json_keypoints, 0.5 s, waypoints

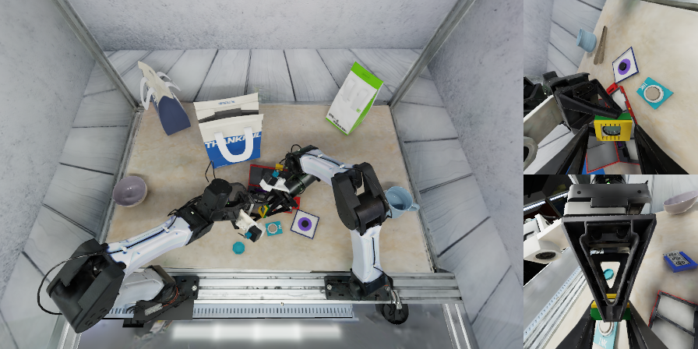R 230 -15 99, -57 77 -30, 80 44 -41, 36. L 225 4 111, 20 -82 -53, -56 35 -75, 56. Camera 0 0 850, 43 0 -90, 0 -100 0
{"right": {"points": [297.7, -107.4, 135.1, 207.3, -27.3, 110.7, 252.2, -3.0, 88.1]}, "left": {"points": [201.8, 103.2, 174.8, 204.0, 17.7, 82.4, 246.9, -8.8, 139.3]}}

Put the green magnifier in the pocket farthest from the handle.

{"right": {"points": [298.6, -108.0, 135.1, 222.4, -20.2, 103.4, 238.5, -11.5, 95.3]}, "left": {"points": [202.1, 102.9, 173.3, 216.5, 10.0, 97.0, 235.2, -1.7, 122.0]}}
